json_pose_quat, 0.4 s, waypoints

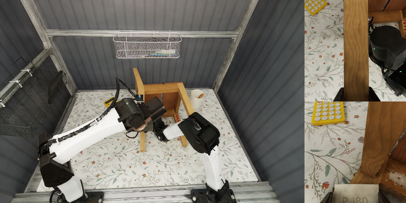R 426 27 41, 71 51 -50, 58 -81 0, 54. L 253 28 262, 55 1 -84, 2 -100 0, 28. Camera -121 -5 805, 68 -3 -73, -2 -100 2
{"right": {"position": [0.426, 0.027, 0.041], "rotation": [0.154, -0.824, -0.263, -0.477], "gripper": 0.054}, "left": {"position": [0.253, 0.028, 0.262], "rotation": [0.000, -0.958, -0.008, -0.286], "gripper": 0.028}}

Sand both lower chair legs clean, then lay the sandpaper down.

{"right": {"position": [0.337, 0.019, 0.016], "rotation": [0.148, -0.841, -0.292, -0.432], "gripper": 0.050}, "left": {"position": [0.253, 0.027, 0.259], "rotation": [0.000, -0.959, -0.007, -0.285], "gripper": 0.019}}
